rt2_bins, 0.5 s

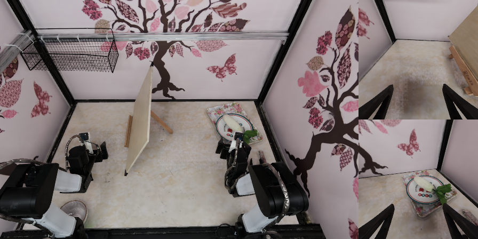R 368 -312 124, 96 -18 -20, -19 -98 -3, 93. L 381 329 88, 92 12 -37, 12 -99 -2, 93. Camera -126 -52 873, 64 -2 -77, -3 -100 1

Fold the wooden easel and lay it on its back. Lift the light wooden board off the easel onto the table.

0 109 162 151 140 131 134 0 130 121 130 97 138 117 17
